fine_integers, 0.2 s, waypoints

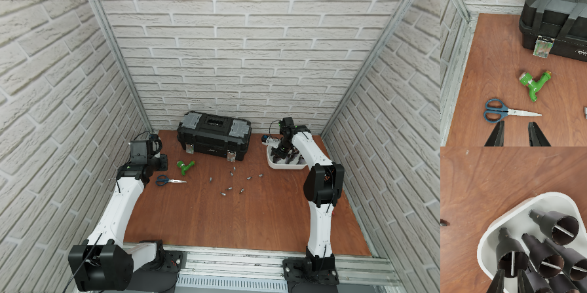R 504 -232 115, 27 4 -96, 84 -50 21, 16. L 350 333 234, 71 6 -70, 7 -100 -1, 21. Camera -93 37 870, 64 5 -77, 6 -100 -1
50353,-23169,11491,26126,15069,3823,1594,34951,33280,23375,-28605,-1033,-12070,2083

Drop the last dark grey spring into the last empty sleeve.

49931,-23253,12028,26189,15080,3586,1614,34960,33278,23378,-28603,-1026,-12076,2126
